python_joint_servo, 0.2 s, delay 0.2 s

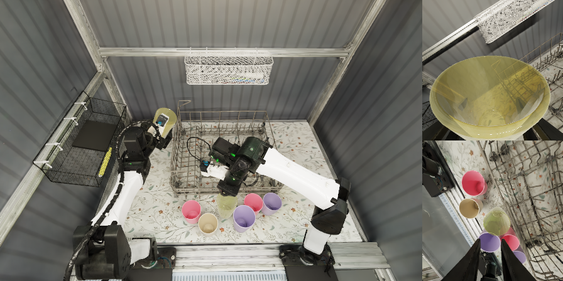R joints 58 103 111 -87 -6 -6, 178 13 240, 0 22 -97, 90 -42 -10, 33. L joints 1 73 54 10 15 31, 429 264 314, 95 -25 -16, -30 -83 -47, 77. Camera -118 68 884, 63 -1 -77, -2 -100 0
right.servo_j([1.010, 1.803, 1.940, -1.511, -0.106, -0.099])
right.gripper.move(0.033)
left.servo_j([0.009, 1.279, 0.936, 0.173, 0.261, 0.540])
left.gripper.move(0.077)

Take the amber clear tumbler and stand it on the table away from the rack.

right.servo_j([1.145, 1.924, 1.859, -1.518, 0.015, -0.013])
right.gripper.move(0.034)
left.servo_j([0.147, 1.521, 0.619, 0.798, 0.168, 0.215])
left.gripper.move(0.036)
